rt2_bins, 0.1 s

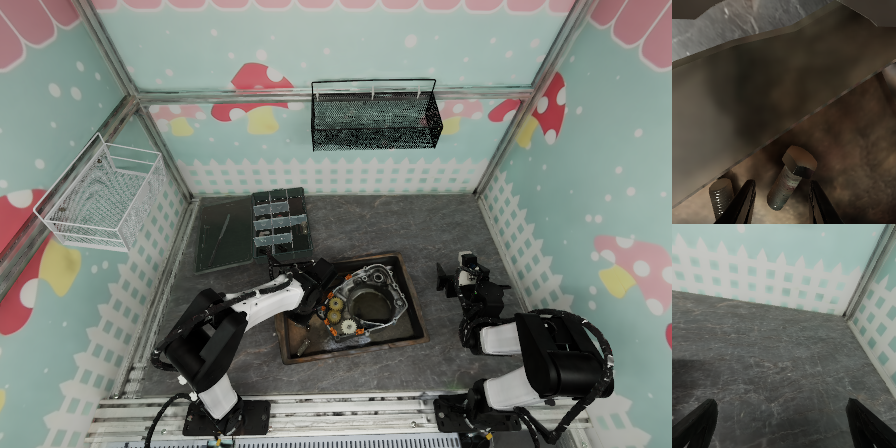R 366 -318 112, 98 0 -21, 3 -99 15, 92. L 265 131 30, 20 8 -98, 86 -48 14, 36. Camera -86 55 886, 62 -2 -79, -1 -100 1

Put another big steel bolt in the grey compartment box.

0 128 128 128 128 128 128 0 128 128 127 128 128 128 152
